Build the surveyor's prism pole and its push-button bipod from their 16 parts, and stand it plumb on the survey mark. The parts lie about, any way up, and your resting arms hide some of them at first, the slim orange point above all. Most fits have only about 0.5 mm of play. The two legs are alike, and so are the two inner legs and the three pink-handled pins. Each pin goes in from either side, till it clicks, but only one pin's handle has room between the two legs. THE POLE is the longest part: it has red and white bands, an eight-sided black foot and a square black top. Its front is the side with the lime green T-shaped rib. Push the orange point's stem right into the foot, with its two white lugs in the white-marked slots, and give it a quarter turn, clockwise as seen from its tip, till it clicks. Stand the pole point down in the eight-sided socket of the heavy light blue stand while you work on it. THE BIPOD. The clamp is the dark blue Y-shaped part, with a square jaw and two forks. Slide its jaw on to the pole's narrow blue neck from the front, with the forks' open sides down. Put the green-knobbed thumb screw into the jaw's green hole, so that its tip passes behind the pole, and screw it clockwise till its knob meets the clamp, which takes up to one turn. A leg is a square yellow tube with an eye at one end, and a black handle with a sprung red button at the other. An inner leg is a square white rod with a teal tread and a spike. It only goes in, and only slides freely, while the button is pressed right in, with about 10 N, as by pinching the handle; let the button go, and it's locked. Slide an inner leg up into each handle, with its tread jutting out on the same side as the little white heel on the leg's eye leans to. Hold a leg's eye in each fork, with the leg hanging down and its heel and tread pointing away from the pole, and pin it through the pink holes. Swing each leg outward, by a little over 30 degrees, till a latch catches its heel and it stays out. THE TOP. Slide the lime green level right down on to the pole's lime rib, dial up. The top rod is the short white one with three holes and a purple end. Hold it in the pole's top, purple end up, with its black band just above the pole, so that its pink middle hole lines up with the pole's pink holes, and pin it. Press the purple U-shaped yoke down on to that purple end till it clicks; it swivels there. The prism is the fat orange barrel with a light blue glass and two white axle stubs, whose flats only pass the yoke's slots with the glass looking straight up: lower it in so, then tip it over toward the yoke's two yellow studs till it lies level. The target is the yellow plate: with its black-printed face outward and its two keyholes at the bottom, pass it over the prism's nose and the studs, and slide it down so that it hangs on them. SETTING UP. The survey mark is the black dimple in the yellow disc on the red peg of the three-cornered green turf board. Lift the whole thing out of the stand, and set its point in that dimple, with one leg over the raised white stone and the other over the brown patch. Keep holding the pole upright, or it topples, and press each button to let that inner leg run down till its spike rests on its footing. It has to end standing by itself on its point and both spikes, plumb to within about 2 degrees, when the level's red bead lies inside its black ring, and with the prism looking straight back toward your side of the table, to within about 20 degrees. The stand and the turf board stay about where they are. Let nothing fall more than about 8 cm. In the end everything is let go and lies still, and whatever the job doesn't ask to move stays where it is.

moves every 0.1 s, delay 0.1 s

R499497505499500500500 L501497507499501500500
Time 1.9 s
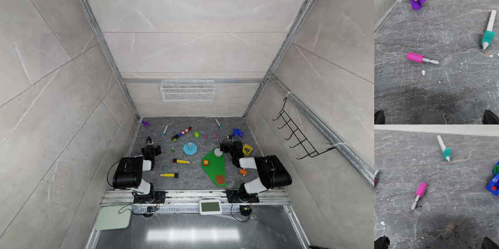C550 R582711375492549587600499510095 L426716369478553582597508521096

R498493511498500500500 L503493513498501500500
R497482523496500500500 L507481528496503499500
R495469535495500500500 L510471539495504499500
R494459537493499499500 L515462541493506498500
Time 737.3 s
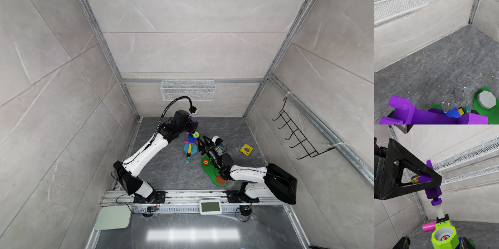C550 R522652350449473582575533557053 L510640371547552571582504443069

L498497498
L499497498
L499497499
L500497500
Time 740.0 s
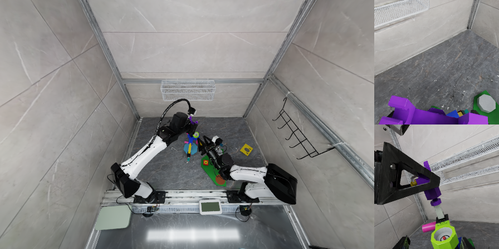C550 R522652350449473582575533557053 L510640370549547573582503443069

L498521498494500505490
L498521498494500505490
L498521498494500505490
L498521498494500505490
L498520498494500505490
L498515499495500504490
L499513499496500503490
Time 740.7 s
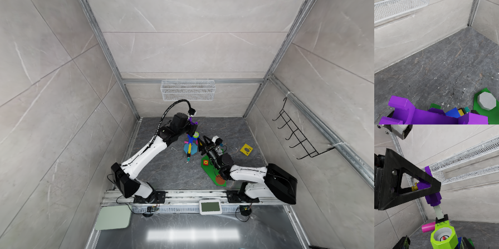C550 R522652350449473582575533557053 L509642370549549572582503442069

L499513499496500503490
L498513499496500503490
L498512499496500503490
L498512499496499503490
L499512499496500503490
L499503499498500502490
L500494500500500500490
L500495500500500500528
L500495501500500500528
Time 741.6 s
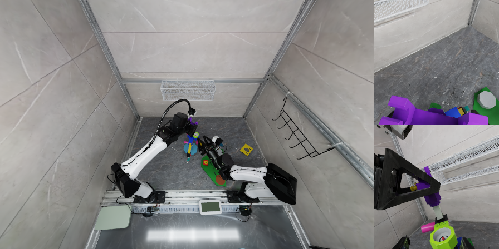C550 R522652350449473582575533557053 L509642370548550572582503443071

L500495501501500499524
L502482504505500496500
L504472505508500493500
L504470506509500492500
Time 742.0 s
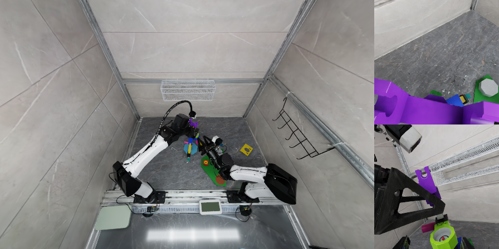C550 R522652350449473582575533557053 L508648368545558567581504442095

L505469506509500492500
R500500500499500498500 L503468504509500492500
R501501500498500497500 L502469501509500493500
R502502500495501492500 L498471497507500494500
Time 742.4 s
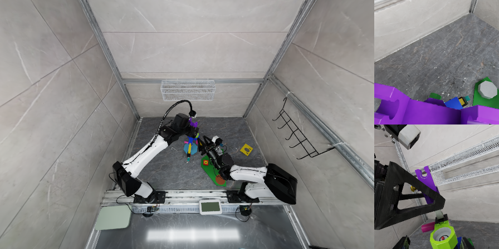C550 R521653350449474582575533557053 L509646369546556568581504442095

R503501499493501489500 L495473493506500495500
R503501498491501485500 L491472488506500496500
R501502499489501483500 L488472484505500496500
R500507500487500479500 L487475482504500497500
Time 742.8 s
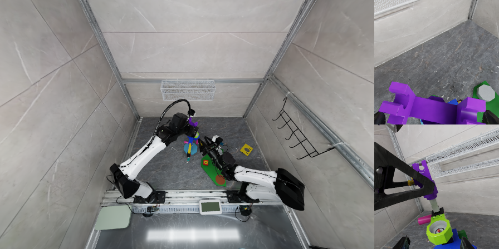C550 R523652349447486584578530555053 L507641367548552571581503442095

R501512500486500477500 L488479481
R503515499485500475500 L492487487
R504517498485500474500 L496493492
R505516496485500474500 L499495495
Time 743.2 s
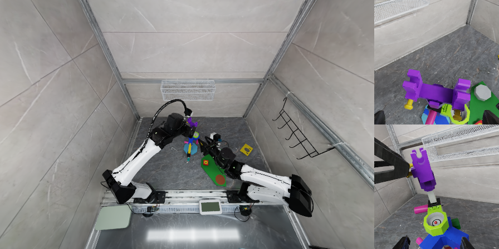C550 R523654349446507584583521551053 L504637363549550571581503442095

R506515495485500474500 L500495496
R508514494485500474500 L500494497
R509514494486499474500 L501494497
R509516494485499474500 L500494497
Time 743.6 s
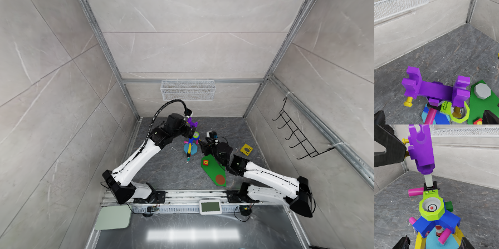C550 R524655348450530581586509550053 L504637362549551571581503442095

R510518494485499473500 L499494498
R511517493485499473500 L499495500
R512515492485499474500 L499497501
R512514492485499474500
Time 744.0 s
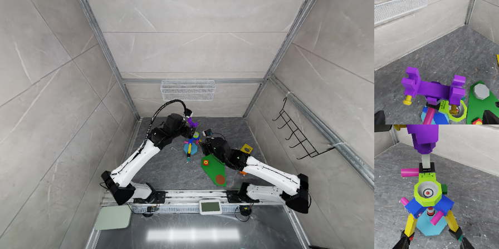C550 R525659347458552575586496550053 L504636361549550571581503442095

R513513491485499474500
R518516490486499473500
R524518488488499473500
R535524486489498472500
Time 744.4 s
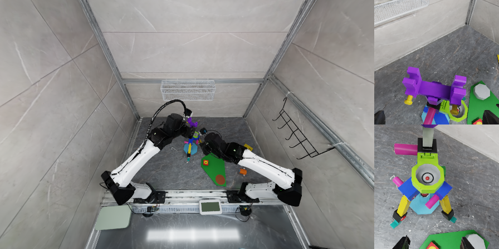C550 R527662345471570566583484553053 L504636362549550572581503442095

R543526485491497472500
R536519489494498479500
R538519489494498480500
R543523489494498479500
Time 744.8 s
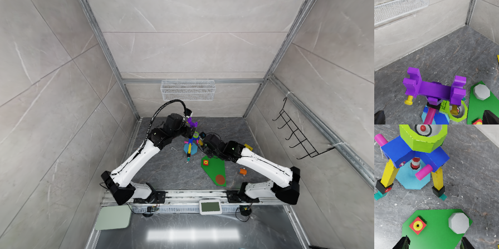C550 R533668342483578560577473557053 L504635362549549572581503442095

R542521490494498481500
R544521489493497481500
R544521488492496480500
R541520488492497482500
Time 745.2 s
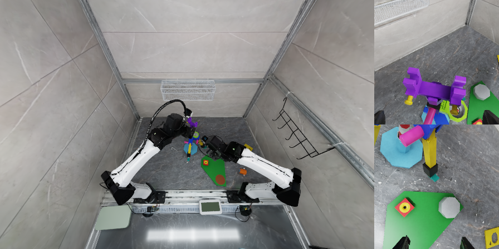C550 R545675339495584554570464561053 L504635362549549572581503442095

R542522486490496482500
R544523486489495482500
R542521486489495484500
R542523483487494484500
